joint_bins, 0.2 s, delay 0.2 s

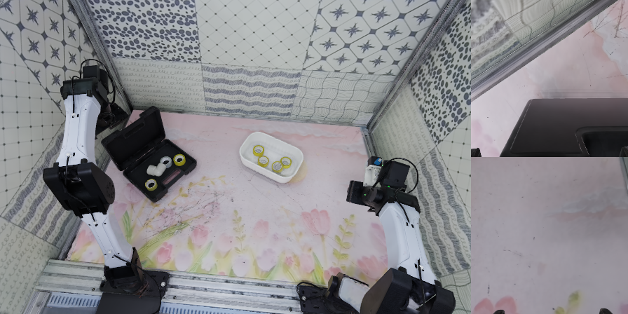R joints -19 69 51 -38 -5 -8, 305 -386 150, 55 -8 -83, -14 -99 0, 55. L joints 14 113 123 -80 -16 -37, 412 463 244, 24 35 -91, 82 -58 0, 93. Camera -106 -6 886, 57 4 -82, 9 -100 1

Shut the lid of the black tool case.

128 128 128 128 128 128 153 128 128 128 128 128 128 255
